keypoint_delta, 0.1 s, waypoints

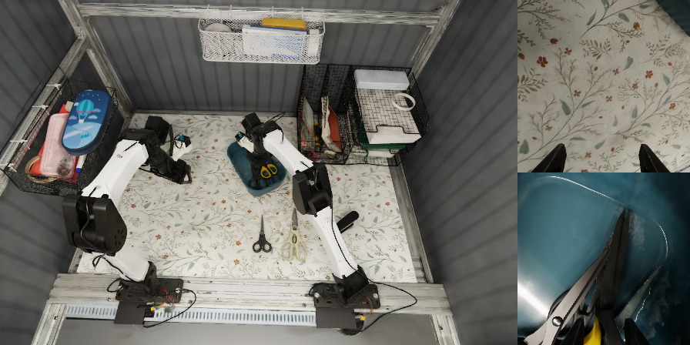R 5 923 632, -5 97 23, 65 -15 75, 32. L -258 812 490, 25 96 12, 88 -18 -44, 60. Camera 963, 0 85 53, 100 0 0

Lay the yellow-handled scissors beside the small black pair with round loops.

R500516501506499500501501492 L501499500504500500496501504
